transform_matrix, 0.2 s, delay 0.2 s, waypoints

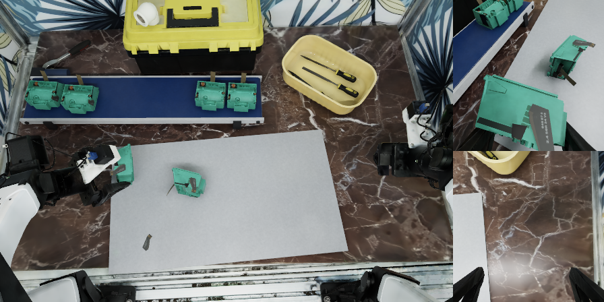R 282 -375 149, 44 -1 -90, -1 -100 1, 92. L 274 246 106, 41 -69 -60, -89 -45 -9, 70. Camera -4 6 871, 39 -1 -92, -2 -100 0
right matrix: 0.900 -0.010 0.435 0.282 -0.007 -1.000 -0.010 -0.375 0.435 0.006 -0.900 0.149; gripper: 0.092
left matrix: 0.211 -0.887 0.411 0.274 -0.567 -0.453 -0.688 0.246 0.796 -0.088 -0.599 0.106; gripper: 0.070

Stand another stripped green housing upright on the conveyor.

right matrix: 0.903 -0.002 0.429 0.282 0.002 -1.000 -0.008 -0.375 0.429 0.008 -0.903 0.149; gripper: 0.093
left matrix: 0.277 -0.897 0.344 0.325 -0.824 -0.406 -0.395 0.265 0.494 -0.174 -0.852 0.106; gripper: 0.057
